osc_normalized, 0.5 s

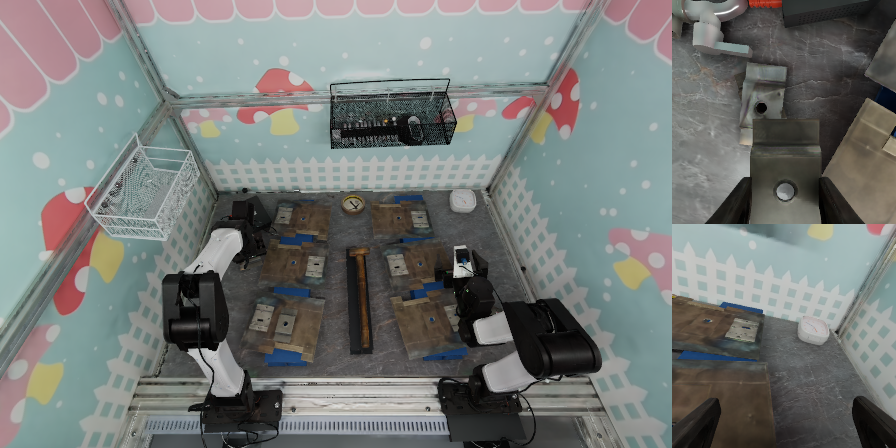R 358 -313 127, 99 -10 -13, -7 -97 25, 93. L 417 324 96, 32 13 -94, 33 -94 -2, 47. Camera -94 45 906, 61 0 -80, -3 -100 -2

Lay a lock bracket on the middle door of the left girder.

[0.000, 0.000, 0.000, 0.000, 0.000, 0.000, -0.99, -0.143, -0.235, -0.052, -0.007, 0.004, -0.324, 0.10]
